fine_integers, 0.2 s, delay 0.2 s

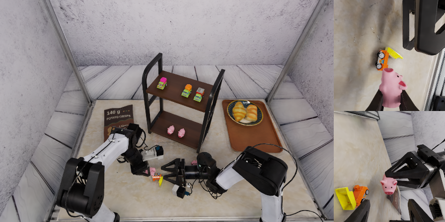R 214 92 96, 6 99 -15, 30 13 94, 54. L 222 170 89, -16 -42 -90, -92 -26 29, 18. Camera -147 86 893, 67 0 -74, -1 -100 0
21369,9216,9647,-4031,-22375,-19335,5419,22203,17017,8946,21900,-15618,1596,1784

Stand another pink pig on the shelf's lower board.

21351,9207,9633,-4022,-22368,-19344,5328,21542,16753,9411,21473,-15546,1421,1654
